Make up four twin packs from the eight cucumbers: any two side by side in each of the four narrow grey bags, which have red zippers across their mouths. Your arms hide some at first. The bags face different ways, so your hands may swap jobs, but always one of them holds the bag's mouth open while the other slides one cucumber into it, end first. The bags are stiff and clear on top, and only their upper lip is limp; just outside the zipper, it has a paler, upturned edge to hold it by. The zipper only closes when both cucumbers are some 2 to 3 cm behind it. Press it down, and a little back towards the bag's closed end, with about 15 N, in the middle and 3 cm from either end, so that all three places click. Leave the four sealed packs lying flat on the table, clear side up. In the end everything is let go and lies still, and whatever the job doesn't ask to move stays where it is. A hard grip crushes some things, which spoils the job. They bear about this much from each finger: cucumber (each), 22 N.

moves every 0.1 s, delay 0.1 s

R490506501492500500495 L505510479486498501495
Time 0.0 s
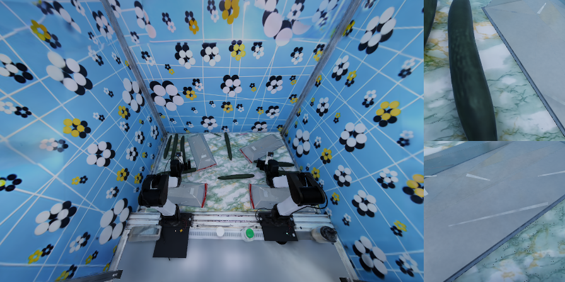C550 R594711379517541589598498482096 L435711381502543590600497500097

R481511501484501500495 L511519457471496502495
R462501514482499500495 L518509447467496502495
R451488523483497500495 L522499447468497503495
R444481529485496501495 L520494449470496503495
R444485529484496500495 L519493448470496504495
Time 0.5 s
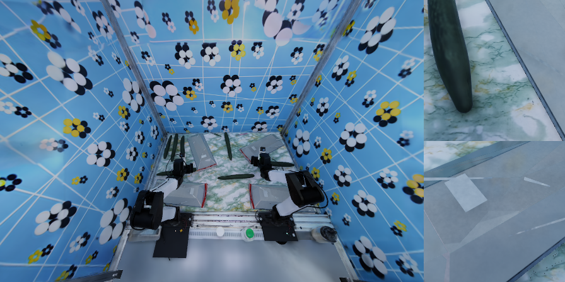C550 R574704390508553584600498492087 L446707366502567574600498498087

R446495526482496499495 L519492447470496504495
R447500524481496499495 L519489449471495504495
R449500523481496499495 L519488445470495504495
R449498523482496498495 L518487442470494504495
R448498523483496499495 L523484432464494505495
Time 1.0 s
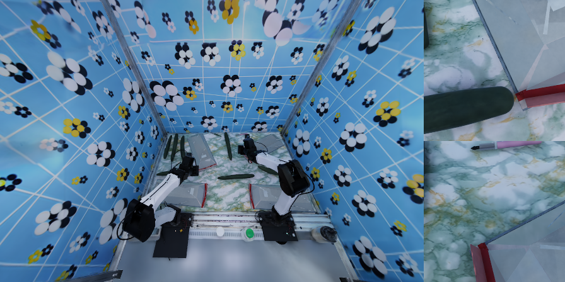C550 R552698404500564577600498501079 L459699352504585553600498497079

R447500523483495499495 L529481423459494506495
R451497525489495500495 L538477422457496506495
R457494527494496501495 L542476422458498505495
R475500514495498500495 L538481440467500505495
R489505504496500500495 L534485456476502503495
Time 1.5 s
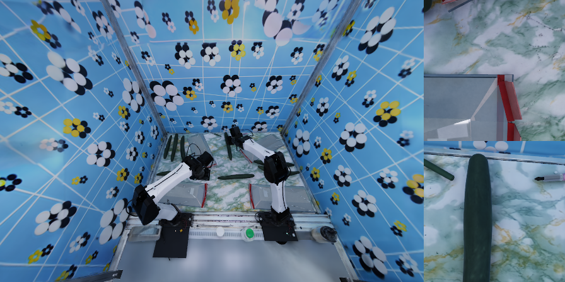C550 R531691419493569572600500509069 L483689331504599512600497491070

R499509496495501499495 L516491473485500503495
R500508496496501499495 L503494482490499503495
R499507498497501500495 L494496488494498504495
R499505499498501500495 L493497491496499504495
R498504500499501500495 L495497493497499503495
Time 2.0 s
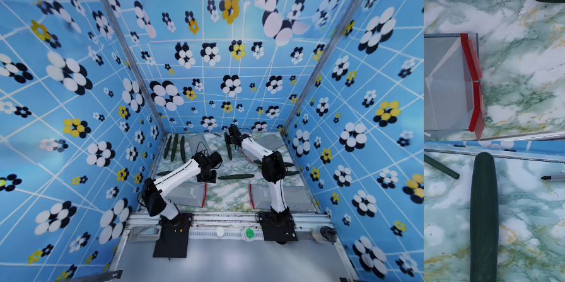C550 R532693417494572570600500508060 L486688327504600504600496492061

R498502501 L495497494497499503495
R498501501 L496497495498499502495
L497498496498500502495
L498500497499500501495
L499500499500500501495
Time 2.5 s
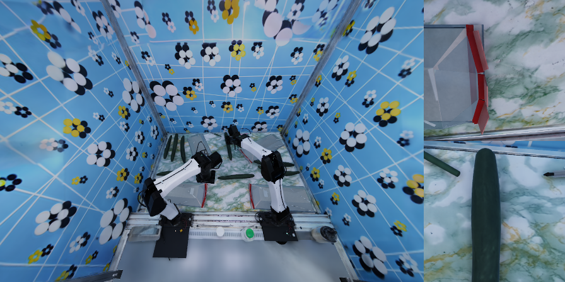C550 R531694418494572569600500508058 L485687325502600501600498492053

L500500500500500500495
L500500501500500500495
L500500501500500500495
L501500501500500500495
L501500501500500500495
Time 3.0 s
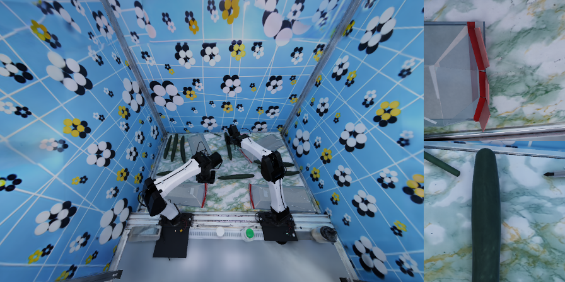C550 R531694418494572569600500508058 L485687325501600501600499492045

L500500501500500500495
L500500501500500500495
L500500500500500500495
L500500500500500500495
L500500500500500500495
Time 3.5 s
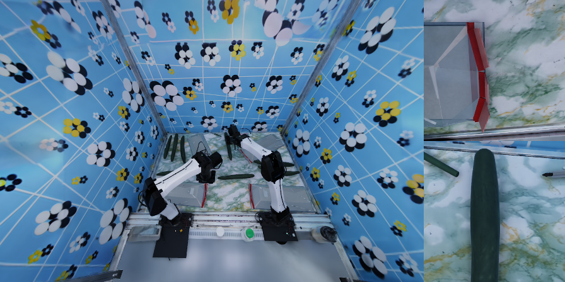C550 R531694418495572569600500508058 L486687325501600501600499492036

L500500500500500500495
L500500500500500500495
L500500500500500500495
hold
hold
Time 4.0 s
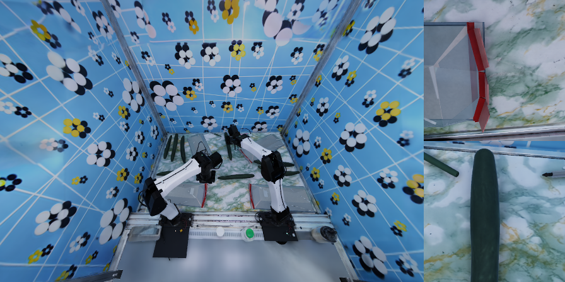C550 R531694418495572569600500508058 L486687325501600501600499492028

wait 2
R496510510502499501500 L505517502504500496500
R491521519503498502500 L511534503507500492500
R488539527503498502500 L505558494506500493500
R488551530 L501568488505500493500
R491548526 L500558491504500494500
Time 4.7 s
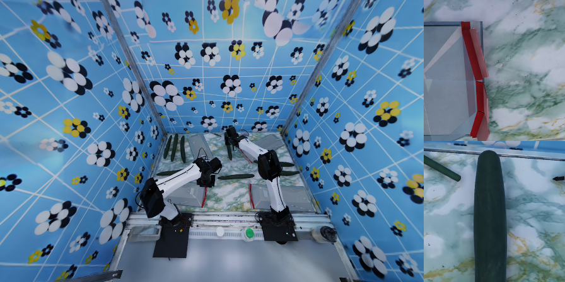C550 R528708424494571570600500508058 L483706320501600500600499492028

R493538521501498501500 L502546496504500495500
R495525515502498502500 L503534499503500496500
R496516513503499502500 L498532497501500499500
R499519508 L497524497
R501525505500499501500 L498515498
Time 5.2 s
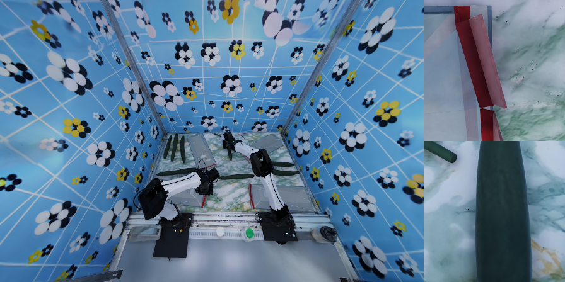C550 R525719428494571570600500509058 L481718318502600500600498492028

R502522502499499500495 L500507500501500500495
R504518499498499499495 L500505499501500500495
R504513498498499500495 L498505498500500500495
R502513497497498500495 L498505498500500501495
R502513497497498500495 L497505498500500501495
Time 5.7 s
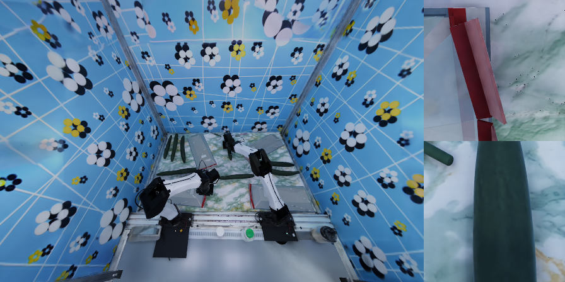C550 R526721429495570571600500508050 L482719319503600501600497492021

R502514496497498500495 L498503498500500501495
R502513496497498500495 L498502499500500501495
R501511496497498500495 L499500500501500500495
R500507497498499500495 L499500500501500500495
R499503498499499500495 L499500500500500500495
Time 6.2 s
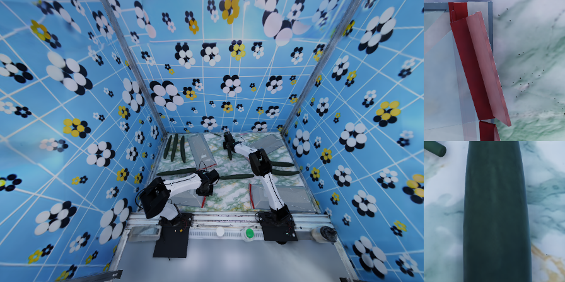C550 R527724429494571570600500508041 L482720318502600501600498492011

R500501498499500500495 L500499501501500500495
R501500499499500500495 L500499501501500500495
R500500499500500500495 L500499501500500500495
R499500499500500500495
R499500499500500500495
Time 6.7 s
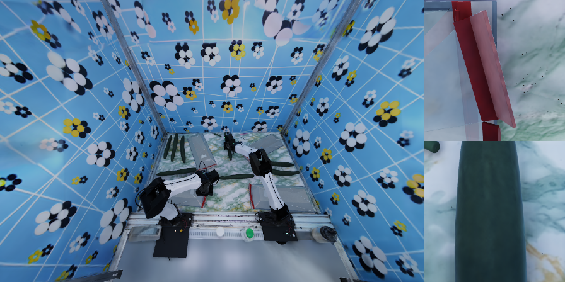C550 R528724429494571570600500508035 L481720318502600501600498492001

R499499499500500500495
R499500499500500500495
R501492495498500499507 L508494499498503488500
R502484492496500498500 L515489497496505476500
R502470491496500498500 L516485496495506468500
